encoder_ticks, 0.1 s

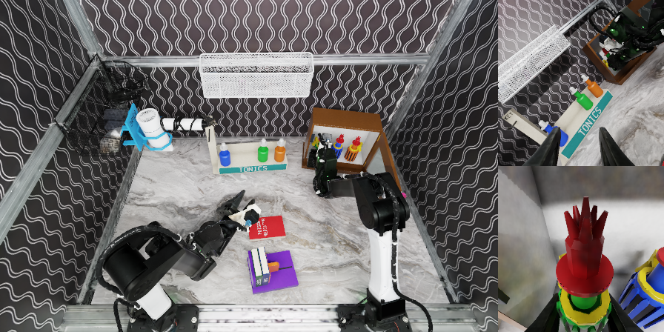R joints 12 128 72 40 20 6, 593 -230 96, 96 -13 -25, -13 -99 -1, 43. L joints -43 94 17 81 -11 42, 311 64 179, 85 -52 7, -35 -66 -66, 41. Camera -122 51 888, 62 1 -78, 0 -100 -1
2188,3508,2870,2508,2272,2113,43,1557,3117,2244,2972,1920,2530,41

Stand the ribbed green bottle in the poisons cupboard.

2176,3529,2902,2507,2253,2105,32,1557,3117,2244,2972,1920,2530,40
